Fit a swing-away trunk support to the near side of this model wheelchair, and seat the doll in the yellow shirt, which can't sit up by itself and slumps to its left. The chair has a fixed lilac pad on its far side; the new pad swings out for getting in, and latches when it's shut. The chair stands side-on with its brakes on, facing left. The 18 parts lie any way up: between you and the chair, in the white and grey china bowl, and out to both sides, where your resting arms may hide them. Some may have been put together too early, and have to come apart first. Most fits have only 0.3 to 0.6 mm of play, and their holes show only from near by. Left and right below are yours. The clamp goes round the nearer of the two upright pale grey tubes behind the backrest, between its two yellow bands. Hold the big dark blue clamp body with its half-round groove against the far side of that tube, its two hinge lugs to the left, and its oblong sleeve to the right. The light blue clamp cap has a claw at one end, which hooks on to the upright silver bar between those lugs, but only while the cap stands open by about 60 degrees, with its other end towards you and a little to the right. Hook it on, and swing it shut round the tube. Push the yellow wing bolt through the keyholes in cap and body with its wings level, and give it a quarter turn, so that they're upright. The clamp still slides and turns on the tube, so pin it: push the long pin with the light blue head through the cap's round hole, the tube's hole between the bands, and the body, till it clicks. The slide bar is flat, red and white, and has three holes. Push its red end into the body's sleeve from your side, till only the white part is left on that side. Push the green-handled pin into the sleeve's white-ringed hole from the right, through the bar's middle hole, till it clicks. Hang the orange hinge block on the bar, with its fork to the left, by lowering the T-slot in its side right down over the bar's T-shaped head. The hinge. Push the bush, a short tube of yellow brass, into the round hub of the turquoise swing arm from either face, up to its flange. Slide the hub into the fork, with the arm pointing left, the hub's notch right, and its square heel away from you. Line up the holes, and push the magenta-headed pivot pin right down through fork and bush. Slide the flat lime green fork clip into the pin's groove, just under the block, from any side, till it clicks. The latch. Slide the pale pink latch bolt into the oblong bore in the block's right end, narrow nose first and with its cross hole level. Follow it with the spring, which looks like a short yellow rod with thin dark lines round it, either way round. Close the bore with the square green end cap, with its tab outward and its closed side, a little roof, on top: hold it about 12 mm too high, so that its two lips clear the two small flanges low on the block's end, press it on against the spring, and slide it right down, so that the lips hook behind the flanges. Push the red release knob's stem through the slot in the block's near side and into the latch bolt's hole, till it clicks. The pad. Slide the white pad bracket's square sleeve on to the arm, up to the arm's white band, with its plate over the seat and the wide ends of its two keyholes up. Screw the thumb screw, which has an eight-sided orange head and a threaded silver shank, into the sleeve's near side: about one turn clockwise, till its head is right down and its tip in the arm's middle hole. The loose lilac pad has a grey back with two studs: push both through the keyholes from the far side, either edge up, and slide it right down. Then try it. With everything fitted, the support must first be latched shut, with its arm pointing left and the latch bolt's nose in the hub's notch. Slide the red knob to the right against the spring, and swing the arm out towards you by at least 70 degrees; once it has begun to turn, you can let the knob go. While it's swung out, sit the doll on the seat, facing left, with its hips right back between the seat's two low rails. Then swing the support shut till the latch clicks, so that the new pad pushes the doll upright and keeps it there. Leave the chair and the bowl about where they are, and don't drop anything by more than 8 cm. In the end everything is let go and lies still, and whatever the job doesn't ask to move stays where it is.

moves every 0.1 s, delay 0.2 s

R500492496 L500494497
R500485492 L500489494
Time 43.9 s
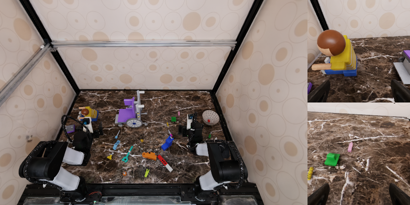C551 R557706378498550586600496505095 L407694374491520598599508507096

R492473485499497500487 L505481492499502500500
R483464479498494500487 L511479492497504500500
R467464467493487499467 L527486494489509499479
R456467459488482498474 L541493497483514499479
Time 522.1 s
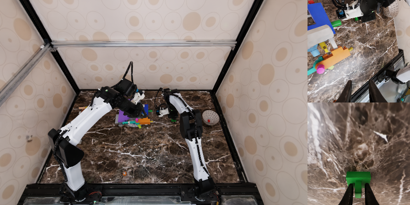C551 R539717396523597498505501600018 L490659361557581510579448466027

R500500500500500500494
R500500500500500500495
R500500500500500500495
R500500500500500500495
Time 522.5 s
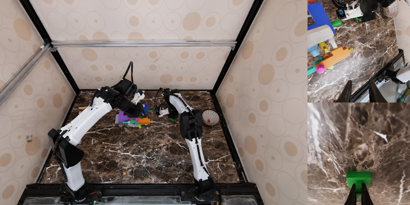C551 R539717396523597498505501600008 L490659361557581510579448466027

R500500500500500500505
hold
hold
hold
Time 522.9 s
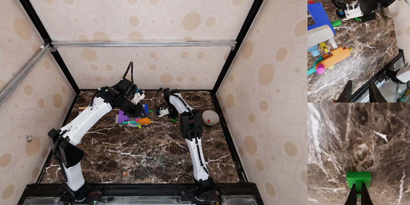C551 R539717396523597498505501600008 L490659361557581510579448466027

R499487499500500501500
R498475499499500502500
R486473493498501516500
R476475487496502528500
R466483476494501541500
R456486474495500550500
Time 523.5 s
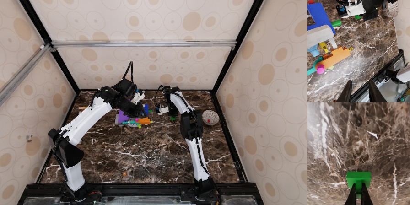C551 R538711396516599499506500600008 L490659361557581510579448466027

R449482475498499556500
R444475480502498559500
R445463482507497561500
R449454481510497562500
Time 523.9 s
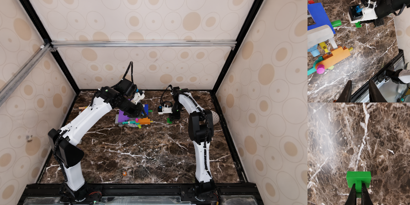C551 R528706384466594491506511599008 L490659361557581510579448466027

R456446479512496560500
R462441479514496559500
R467444480514495552500
R470449480513495545500
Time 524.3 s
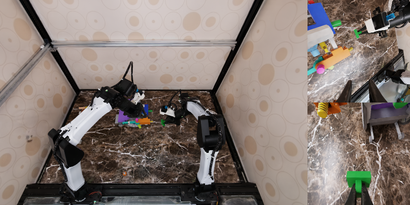C551 R518695374422563497501507600008 L490659361557581510579448466027

R471462490510496532500
R472473498506497521500
R474482504503498513500
R477489503501498508500
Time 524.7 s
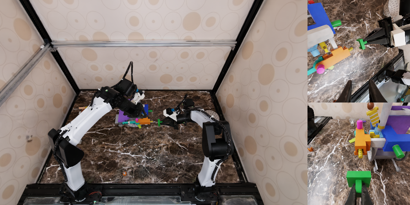C551 R511685368406534500498496600008 L490659361557581510579448466027

R485493502499499505500
R491494502499499504500
R494495501499499504500
R494496499498499503500
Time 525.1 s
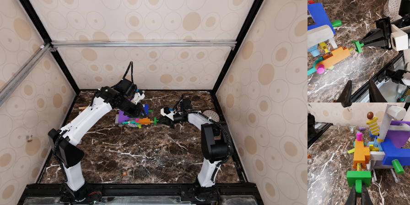C551 R507683369405531500498494600008 L490659361557581510579448466027

R495497498498499503500
R495497498498498503500
R495498498499498503500
R497498499
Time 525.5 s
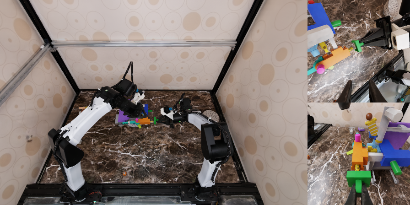C551 R506683369404530500498494600008 L490659361557581510579448466027

hold
hold
R500502501
R500502501
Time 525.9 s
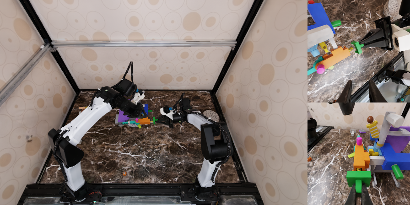C551 R505682368404527498497495600008 L490659361557581510579448466027

R500503501
R500502501
R500503501
R500503501
R500502501
R500502501
R500502501
R500502501
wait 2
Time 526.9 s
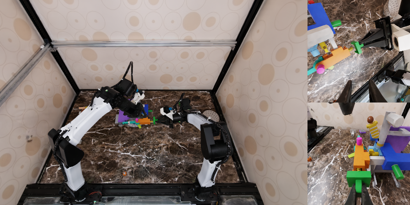C551 R505682369404527498497495600008 L490659361557581510579448466027

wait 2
R500500501499500502500
R500501501499500504500
R498501500499499504500
R496501498499499503500
R495502496
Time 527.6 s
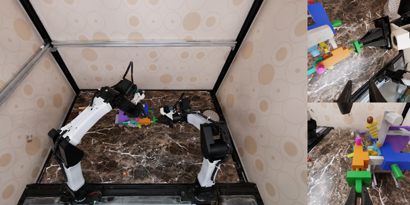C551 R505682370403526498497494600008 L490659361557581510579448466027

R494503495
R494503495
R495503496
R495502496
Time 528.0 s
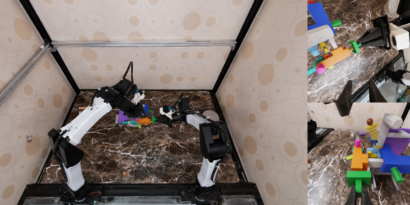C551 R503682369403524498496494600008 L490659361557581510579448466027

R495503496
R496501496
R497500497
R499498497
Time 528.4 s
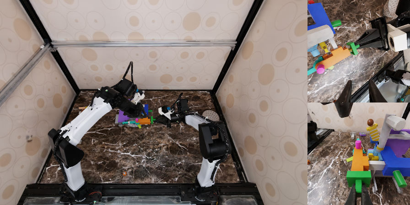C551 R502682369403524497496495600008 L490659361557581510579448466027

R500497497
R500498497
R500498497
R500498497
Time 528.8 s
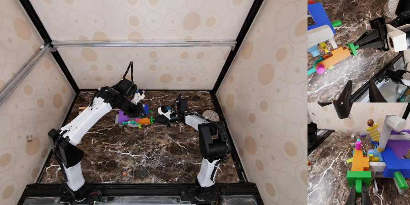C551 R501682369403523497496496600008 L490659361557581510579448466027

R500498497
R500498497
R501498497
R501498497
R501497498
R501497499
R500498500
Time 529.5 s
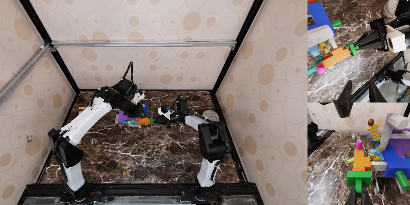C551 R501682369403524497496497600008 L490659361557581510579448466027

hold
hold
hold
hold
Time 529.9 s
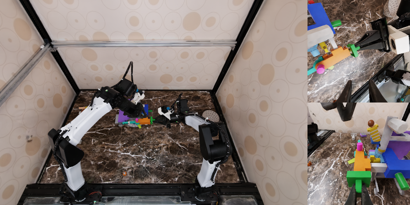C551 R501681368403524497496496600008 L490659361557581510579448466027

hold
R499500500
R498500500500501501500
R497500500
R497499501
R497497503
R499497502
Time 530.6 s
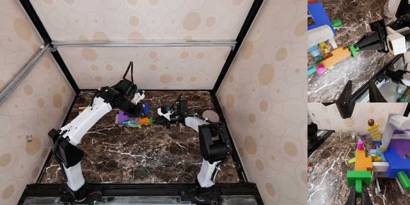C551 R501682368403523497497497600008 L490659361557581510579448466027

R499497501
R499498501
R500498501
hold
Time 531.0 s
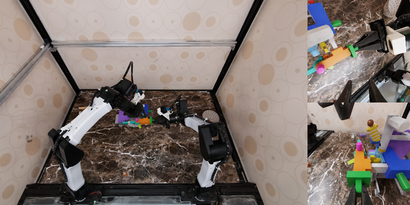C551 R500682368403523498497497600008 L490659361557581510579448466027

hold
hold
R499499500
hold
R498499500
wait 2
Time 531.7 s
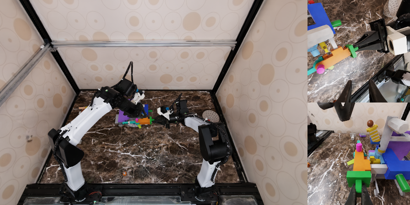C551 R500681368403523498497496600008 L490659361557581510579448466027

R499501500
hold
R498501500
hold
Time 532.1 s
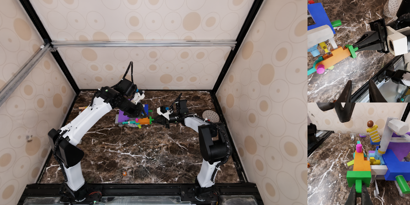C551 R500681368403523498497496600008 L490659361557581510579448466027

hold
hold
hold
R497501499501499503500
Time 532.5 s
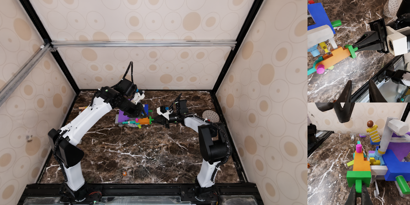C551 R499681368403523498497496600008 L490659361557581510579448466027

R495501497501498506500
R493500496501497505500
R490497495501496505500
R492497495500496504500
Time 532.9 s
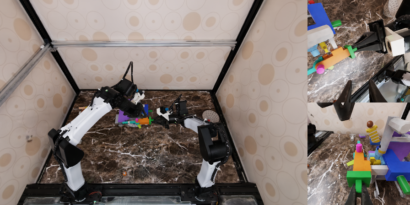C551 R499682368402521499498495600008 L490659361557581510579448466027

R494498496500496503500
R494500496500496503500
R494501496500496502500
R494503496500496502500
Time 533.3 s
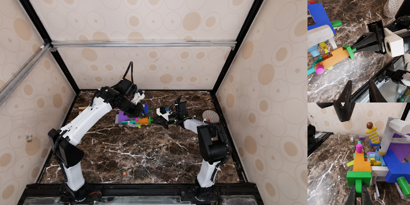C551 R498682368402520499498495600008 L490659361557581510579448466027

R494505496500496502500
R495507497500497502500
R496509497499497501500
R497510499
R499511500498498501500
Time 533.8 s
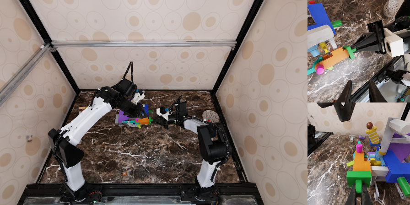C551 R498682368402520499498494600008 L490659361557581510579448466027

R499512500
R500513501498499501500
R500513501
R501513501
R501512501497499500500
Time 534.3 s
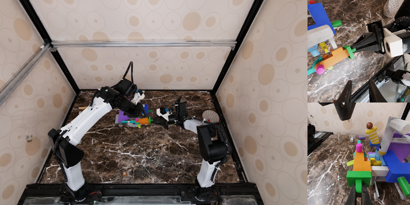C551 R498682368402520499498494600008 L490659361557581510579448466027

R500512501497499500500
R500512501497499500500
R500512501497499500500
R500510501
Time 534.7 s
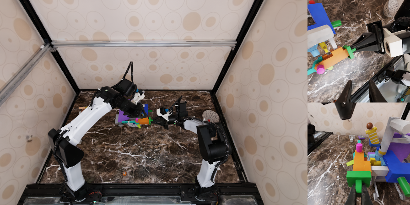C551 R498683368402519499498494600008 L490659361557581510579448466027

R500504500
R501502500
R501502500
hold
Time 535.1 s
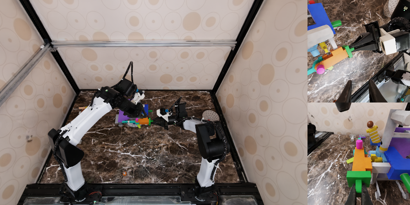C551 R498685368402519498497495600008 L490659361557581510579448466027

hold
hold
hold
hold
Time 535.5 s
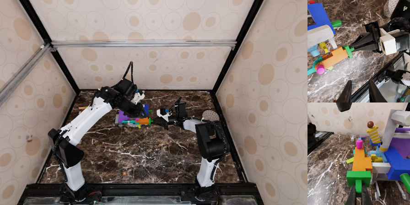C551 R498685368402519498497495600008 L490659361557581510579448466027

hold
hold
R500501500499501499514
R500501500499501500508
hold
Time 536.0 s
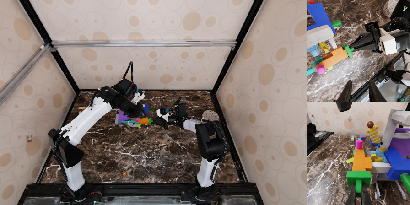C551 R498685368402519498497495600011 L490659361557581510579448466027

R500497501
R500496501
R500496501
R500497500
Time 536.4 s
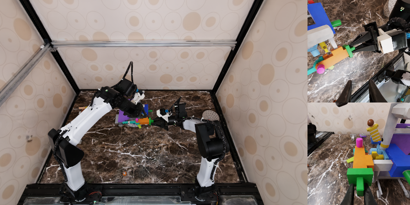C551 R498686368402519498497498600016 L490659361557581510579448466027

R500497500
R500496500
R500496501
R500496500
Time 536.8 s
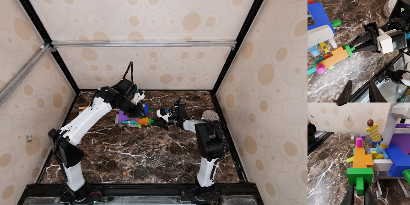C551 R498686368402519498498497600016 L490659361557581510579448466027

R500497500
R500497500
R500497500
R500497500
R500497500
R500497500
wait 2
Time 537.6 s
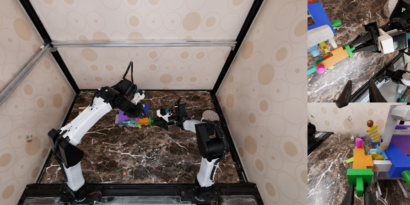C551 R498686368402519498498497600016 L490659361557581510579448466027

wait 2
R508499500
R516497500
R528497505498502497500
R537496510497504496500
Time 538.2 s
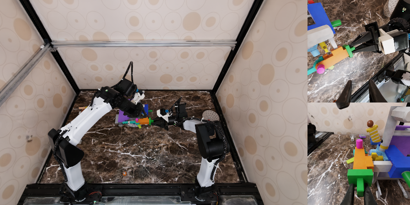C551 R499686368402519498498497600016 L490659361557581510579448466027

R552500520490513489507
R563508526482522482507
R574515527475531476508
R578518526471535474505
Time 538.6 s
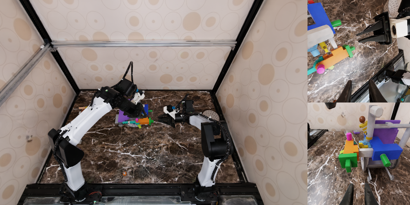C551 R512685375404526508508500600020 L490659361557581510579448466027

R582519519469538474500
R585519515467540475500
R589518508467542476500
R591516503467544477500
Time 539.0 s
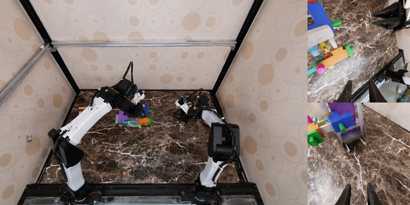C551 R540688385424555534550517585027 L490659361557581510579448466027

R592513497468545478500
R593511494468545478500
R590512495469544479500
R586516496469543479500
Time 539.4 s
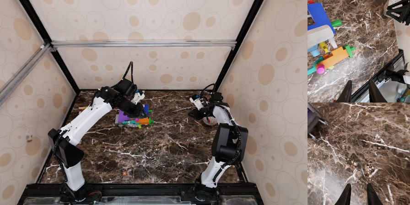C551 R564690388452577542581521554027 L490659361557581510579448466027

R575529495469539482500
R567536492470535483500
R548542492477526488500
R533544493483518491500
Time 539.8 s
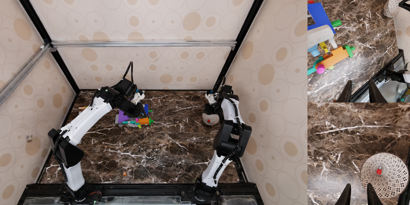C551 R589690391486592536599510513027 L490659361557581510579448466027

R519541494489511495500
R512536498493506497500
R507528499495503499500
R505523499496502499500
